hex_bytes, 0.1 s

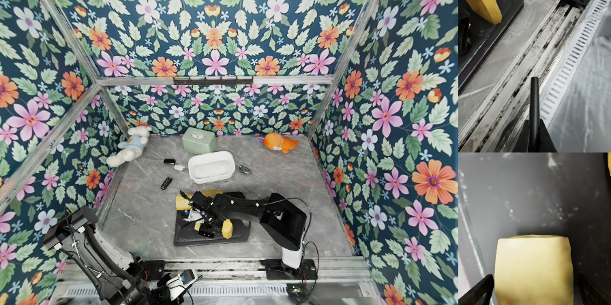R -105 853 279, -27 96 3, 13 0 99, 88. L -148 797 53, 58 74 33, 51 -1 -86, 9. Camera 889, 0 78 63, 100 1 0

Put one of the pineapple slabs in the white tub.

7FE7FB8048008008001CE800800800800800800FE8
